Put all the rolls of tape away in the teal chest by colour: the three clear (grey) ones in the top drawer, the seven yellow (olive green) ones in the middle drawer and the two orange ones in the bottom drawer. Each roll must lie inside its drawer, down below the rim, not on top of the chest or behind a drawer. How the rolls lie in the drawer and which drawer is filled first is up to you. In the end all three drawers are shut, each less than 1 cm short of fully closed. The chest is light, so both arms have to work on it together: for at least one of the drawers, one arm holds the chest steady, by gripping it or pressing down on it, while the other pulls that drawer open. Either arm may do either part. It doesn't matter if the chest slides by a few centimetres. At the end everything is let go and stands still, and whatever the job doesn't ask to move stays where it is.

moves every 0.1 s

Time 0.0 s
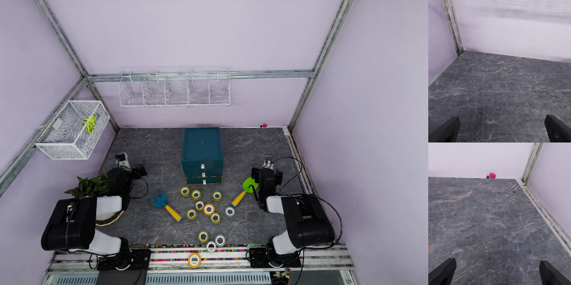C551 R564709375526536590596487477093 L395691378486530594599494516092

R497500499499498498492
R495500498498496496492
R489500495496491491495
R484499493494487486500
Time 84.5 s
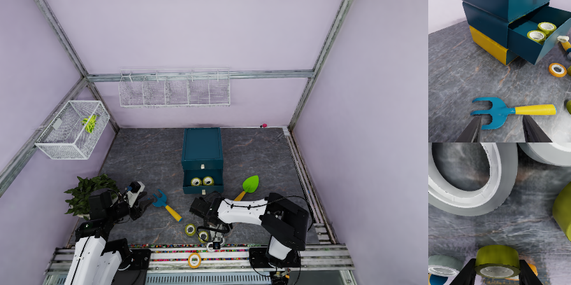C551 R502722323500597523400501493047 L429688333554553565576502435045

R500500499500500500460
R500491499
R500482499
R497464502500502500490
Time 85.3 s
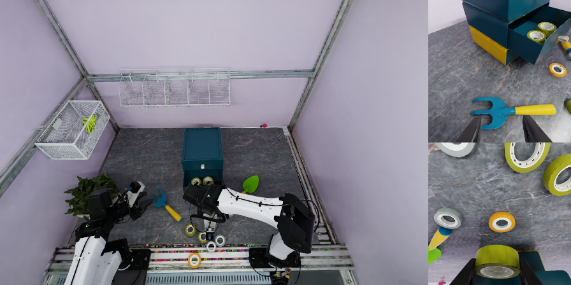C551 R496702327496597524400496498047 L429688333554553565576502435045

R494442523498514494490
R496452529496515492490
R496458536496515492490
R499475540496514492490
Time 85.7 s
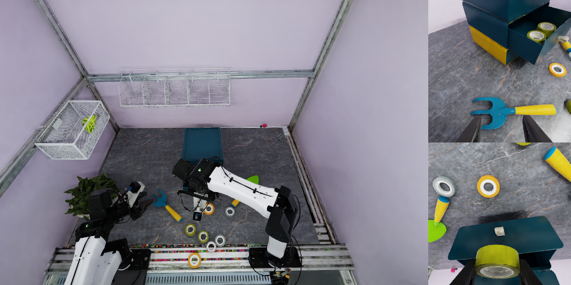C551 R489681340498597524401495513047 L429688333554553565576502435045

R501489539496512493490
R502501532496509493490
R502512526496507494490
R500518522497505496490
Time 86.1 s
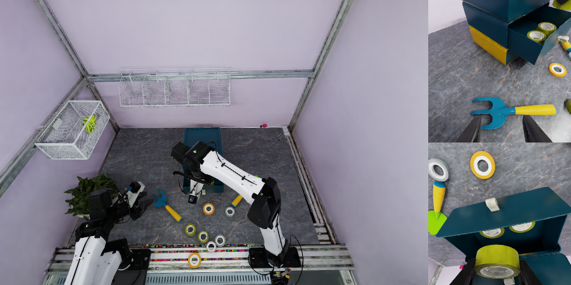C551 R490680351505598521403499523047 L429688333554553565576502435045

R500527515498503497490
R498531510
R496531506
R494527506
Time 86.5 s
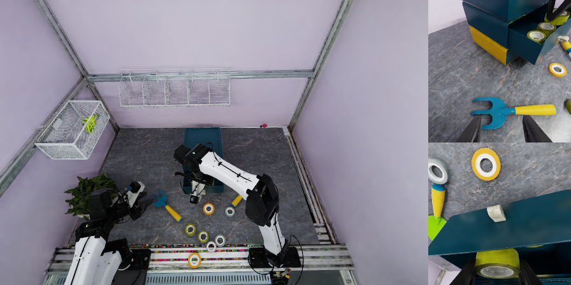C551 R491688353509598518403504525047 L429688333554553565576502435045

R492515500
R493508493
R495504481
R495498472502500503490
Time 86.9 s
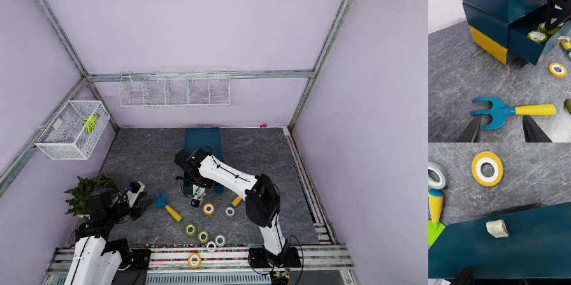C551 R492693351510598519403505524047 L429688333554553565576502435045

R494495466502501503490
R495496464501502503490
R496498465501503502490
R497499466501503502490
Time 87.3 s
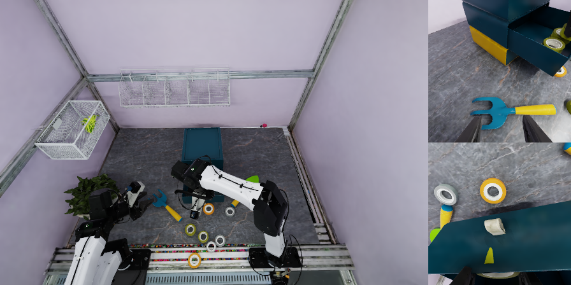C551 R491691340508598520403504523047 L429688333554553565576502435045

R497499472501503502490
R497499479501503502490
R498498493500506503490
R499496503500509504490
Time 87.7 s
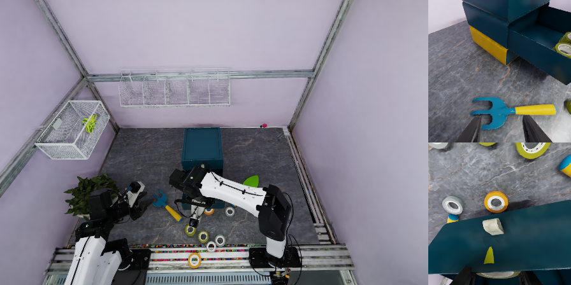C551 R491691333508598520403503524047 L429688333554553565576502435045

R502493515499515507490
R504489524499519510490
R505485533500523512490
R503483533500523513490
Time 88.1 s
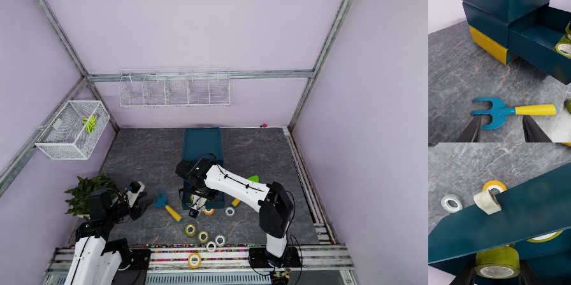C551 R495690340505598518409497541047 L429688333554553565576502435045

R498486523500517511490
R497489518500515510490
R496492516499513509490
R496492516499513509490
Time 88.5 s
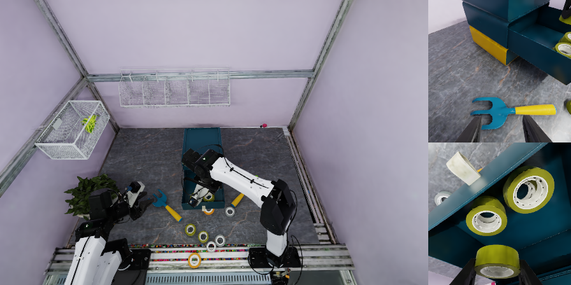C551 R498688345501599517415492552047 L429688333554553565576502435045

R495492516500512508490
R495494514500510506490
R494496512500508506490
R494497512499508505490
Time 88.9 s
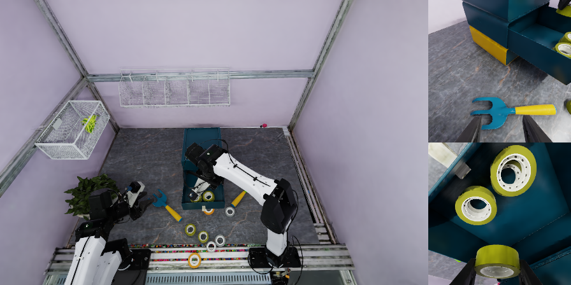C551 R499685349497598517421487560047 L429688333554553565576502435045

R495498512499508505490
R494498513499508505490
R494500510499507504490
R493501507499505503490
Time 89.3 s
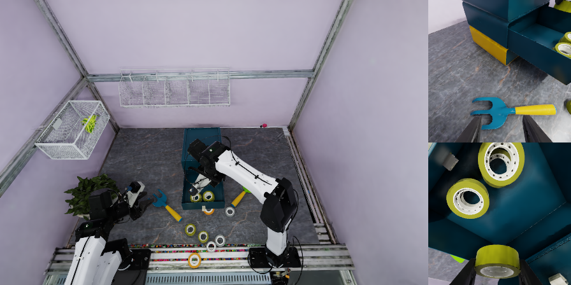C551 R499684351494598517425484564047 L429688333554553565576502435045

R493502505499503502490
R493502504499503502490
R493502504
R493502504
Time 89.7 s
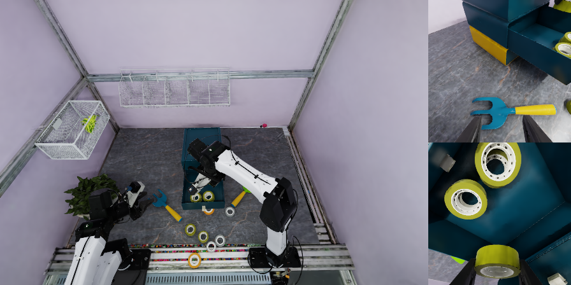C551 R499684351494598517426484566047 L429688333554553565576502435045

R495502504
R497502502
R498500501
hold
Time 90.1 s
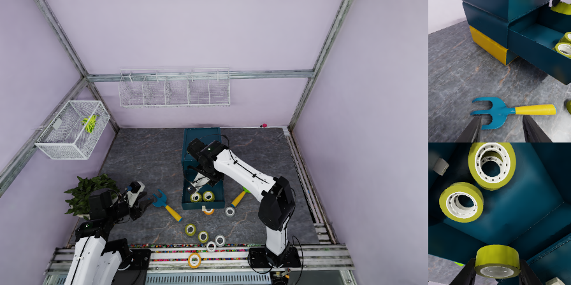C551 R498685352494598516428484567047 L429688333554553565576502435045

hold
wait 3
R500509498499500497490
R500517496497500495490
R501525497498500495490
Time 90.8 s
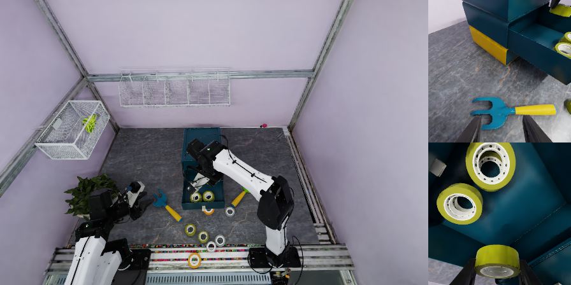C551 R498687352495599515428486568047 L429688333554553565576502435045

R502527499498500496490
R503526499
R501521501
R500518502
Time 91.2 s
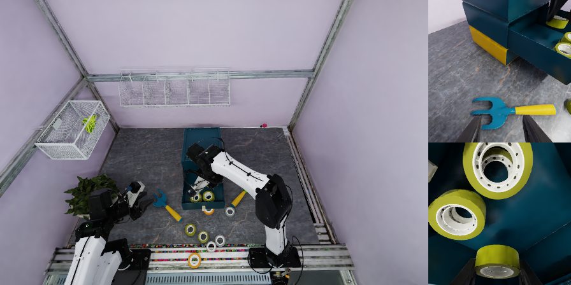C551 R498693351497599513428489568047 L429688333554553565576502435045

R500516502
R501515502
R502516500
R502516500
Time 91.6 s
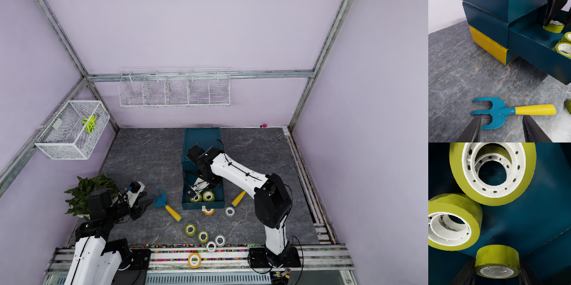C551 R498696352497599513428488568047 L429688333554553565576502435045

R502516500
R502513500
R502510499
R502507499
